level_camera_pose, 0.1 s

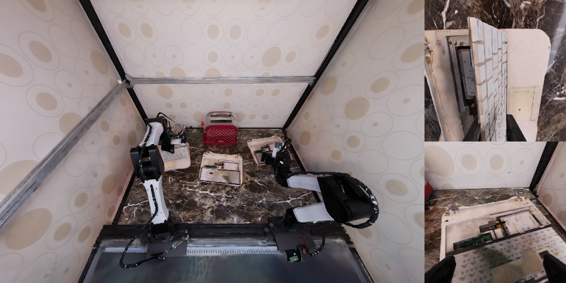R 385 688 477, 18 37 91, 98 -9 -16, 95. L -260 690 499, 14 99 1, 14 -1 -99, 28. Camera 799, 0 77 64, 100 0 0
R596672369518537591598491484095 L435673375514599501514499401028

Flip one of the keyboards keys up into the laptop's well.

L427679378506600500517499401028
